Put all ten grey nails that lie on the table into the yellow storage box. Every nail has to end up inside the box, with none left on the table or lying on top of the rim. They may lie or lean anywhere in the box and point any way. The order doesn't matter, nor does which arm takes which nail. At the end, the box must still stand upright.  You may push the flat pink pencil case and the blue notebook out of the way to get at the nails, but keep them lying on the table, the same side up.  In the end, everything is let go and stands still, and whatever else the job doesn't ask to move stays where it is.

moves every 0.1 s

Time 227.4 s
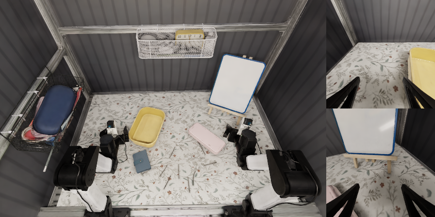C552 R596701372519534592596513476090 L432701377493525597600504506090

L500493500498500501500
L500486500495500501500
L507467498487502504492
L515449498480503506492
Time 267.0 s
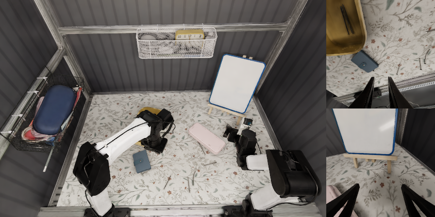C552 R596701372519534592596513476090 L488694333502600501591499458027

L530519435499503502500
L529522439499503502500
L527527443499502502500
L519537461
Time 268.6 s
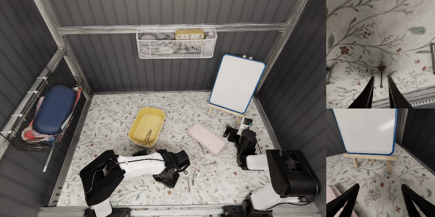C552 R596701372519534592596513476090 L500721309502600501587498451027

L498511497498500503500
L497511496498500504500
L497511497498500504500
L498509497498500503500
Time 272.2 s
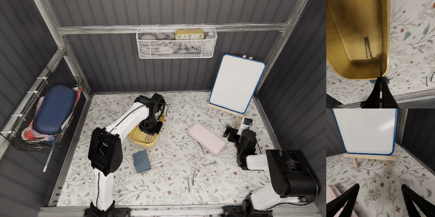C552 R596701372519534592596513476090 L481698363502600503593500463002

L480519541498504501498
L485525532498504501498
L488527529499504500498
L491523527501503499498
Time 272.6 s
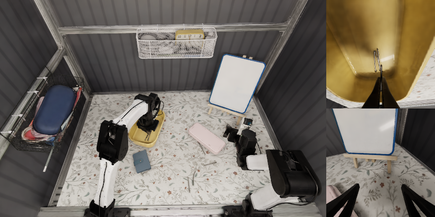C552 R596701372519534592596513476090 L476712372498600496592500462002

L494519528503502498498
L497509525505502498498
L499502522505502498498
L500493517505501498498
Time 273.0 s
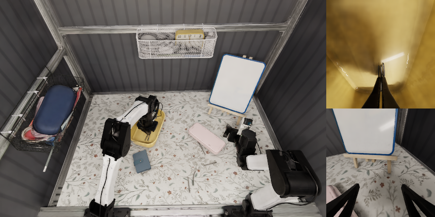C552 R596701372519534592596513476090 L474719376498600495592500461002

L500489514505501498498
L499487511505501498498
L499487510504501498498
L499487510504501498498
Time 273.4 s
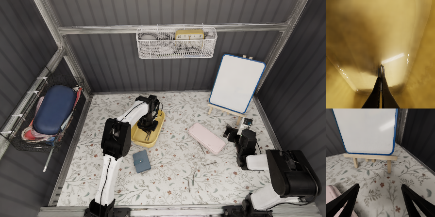C552 R596701372519534592596513476090 L475720377498600496592500461002

L498487509504501498498
L499488507503500498498
L500491504
L501492503
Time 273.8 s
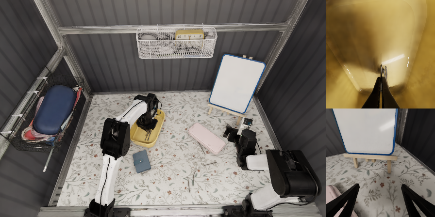C552 R596701372519534592596513476090 L474718379499600498592500461002

L502493500
L501495499
L500496499
L500496499
L500496499
L500496500
L500496500
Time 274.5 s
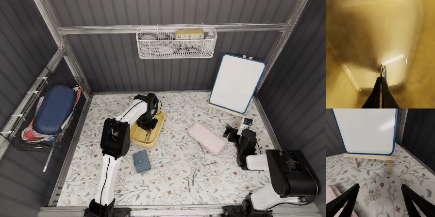C552 R596701372519534592596513476090 L474718379500600498592499461002

L500496500
L500496500
L500497500
hold
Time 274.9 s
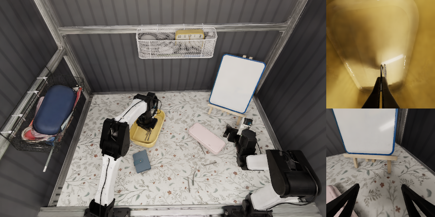C552 R596701372519534592596513476090 L474716379500600499592499461002

hold
L500503499
L500503499
L500503499
L500502500
L500502499
L500503499
L500502499
L500502500500500501527
L500501499500500501527
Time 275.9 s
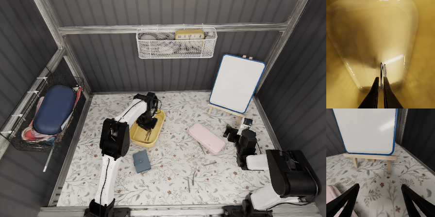C552 R596701372519534592596513476090 L475716380500600499592499461018

L501495498501500500519
L502489497
L505470495505500498500
L508451493508499497500
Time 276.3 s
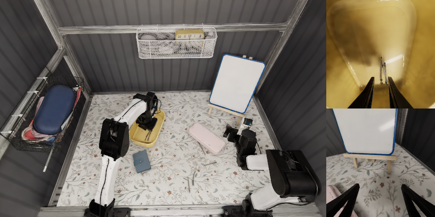C552 R596701372519534592596513476090 L474713379501600500592499461027

L514436487510499496500
L520431481511499496500
L532446468507498497500
L540460457504497498500
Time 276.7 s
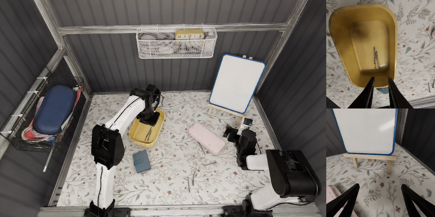C552 R596701372519534592596513476090 L482692373507599513592499461027

L548485447499496501500
L551503442496495502500
L552514442495493503500
L551517444495492504500
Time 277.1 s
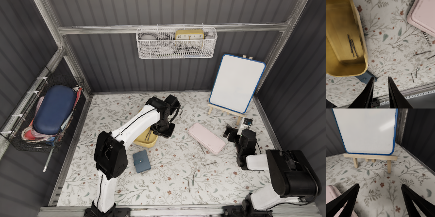C552 R596701372519534592596513476090 L500692353506600507591498460027

L551514447497491503500
L551514448497491503500
L551518446496490504500
L551523446495490505500
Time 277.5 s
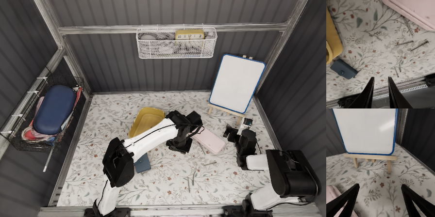C552 R596701372519534592596513476090 L515693336505600505592497462027

L550529449495491506500
L548531452495491505500
L534541466496491504500
L522550478497492504500
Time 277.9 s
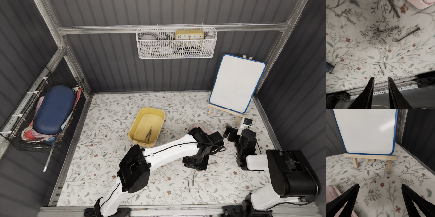C552 R596701372519534592596513476090 L531702318501600500594499466027

L511552492499493503500
L506553500500495502500
L505547502500497501500
L506540503
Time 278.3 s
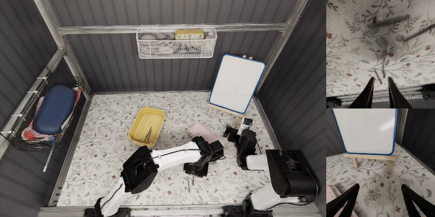C552 R596701372519534592596513476090 L532714316499600499595501470027

L506534503
L504532502
L502529501
L501526501
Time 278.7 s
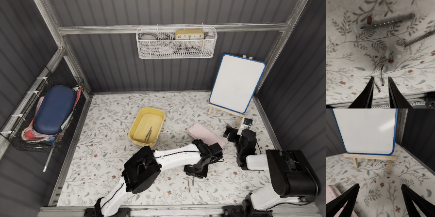C552 R596701372519534592596513476090 L533718316501600500595499470027

L501522501
L500519501
L499517500
L498517500499499503500
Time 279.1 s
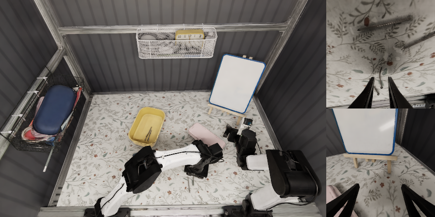C552 R596701372519534592596513476090 L534720316502600500595498470027

L497517499499499503500
L497517499499499503500
L497515499499499503500
L498509500
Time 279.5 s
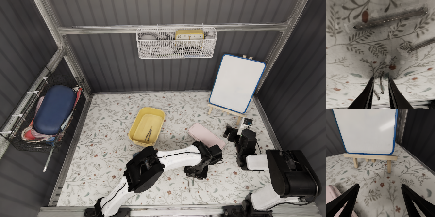C552 R596701372519534592596513476090 L533723316500600499596500470027

L499504501
L499504501
L499504501
L499504501
L500504501
L500504501
L500504501
L500504501
L500504501
L500503501
L499503500500500501472
L499504500500500501472
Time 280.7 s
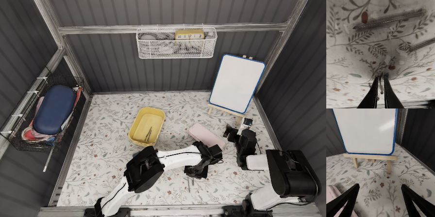C552 R596701372519534592596513476090 L534723316500600499596499471007

L498501500500500501489
L496501499
L496501499
L496501499
L496495499
L496488499
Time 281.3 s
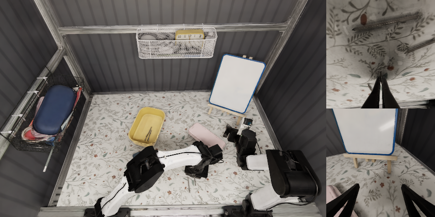C552 R596701372519534592596513476090 L534723316501600499596499471003

L494471502
L491453505501501501497
L482438517503501500497
L473430528504501499497
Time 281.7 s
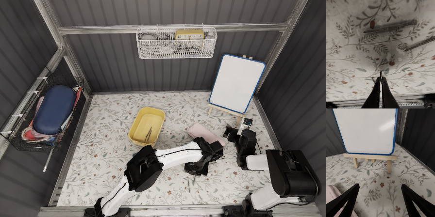C552 R596701372519534592596513476090 L532717319497600498596502472003

L459432542505501498498
L451435552506502496497
L445443556507503495498
L444451556507505496498
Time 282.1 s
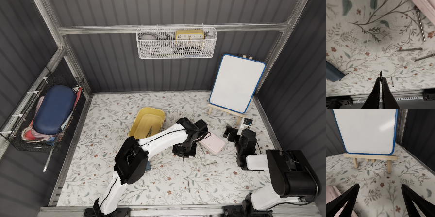C552 R596701372519534592596513476090 L518705337499600501597501477003

L444458554507507497498
L445461552507508498498
L447461553507508497498
L450457555508507496498
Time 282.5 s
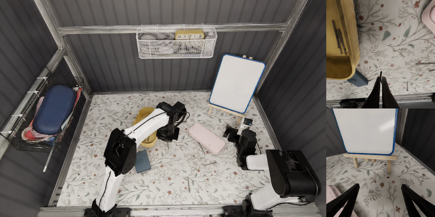C552 R596701372519534592596513476090 L500701356500600503597501477003

L455468553509507496498
L458485547507508497498
L465509536504508499498
L474521533504508499498
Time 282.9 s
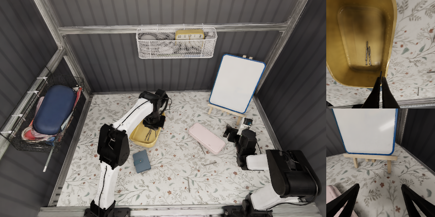C552 R596701372519534592596513476090 L485700371501600506597500476003

L483526528505507498498
L488528525505506497498
L491526523506505497498
L493522523506504496498
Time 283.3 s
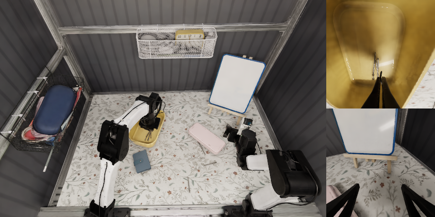C552 R596701372519534592596513476090 L478713377501600506596501473003

L497513519507504496498
L500504516506504496498
L504495511506503496498
L505491509505503497498
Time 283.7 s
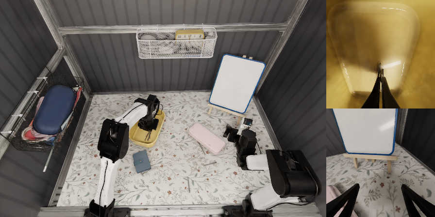C552 R596701372519534592596513476090 L477719380502600508596501472003

L505489506504503497498
L504489504503502497498
L504489504503502497498
L504489504503502497498
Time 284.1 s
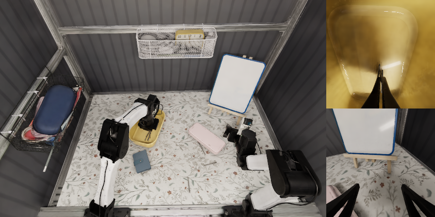C552 R596701372519534592596513476090 L477719381502600508596500472003

L503489503503502498498
L502489503503501498498
L502489503503501499498
L501490502
